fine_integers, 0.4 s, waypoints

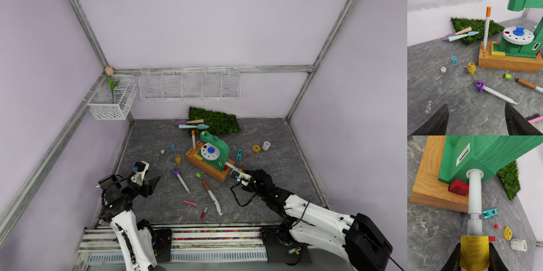R 266 -146 110, 79 29 -54, 61 -45 65, 28. L 222 286 199, 78 -45 -43, -50 -87 1, 64. Camera -113 59 888, 63 -1 -78, -2 -100 0
26638,-14575,10992,20880,14790,13512,2773,22159,28558,19875,23622,-6220,14906,6362

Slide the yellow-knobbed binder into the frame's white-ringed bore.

27048,-14158,11231,20159,14508,13626,0,22158,28559,19862,23622,-6230,14923,6452
